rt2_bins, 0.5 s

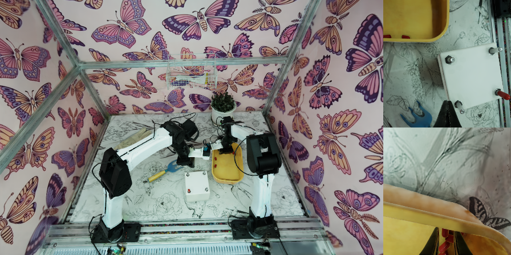R 396 -204 33, 7 20 -98, 98 18 11, 20. L 243 -36 156, -21 -36 -91, -98 14 17, 0. Camera -134 -38 874, 65 0 -76, -2 -100 -2

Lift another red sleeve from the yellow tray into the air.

0 127 128 127 128 128 127 201 128 128 128 128 128 128 255
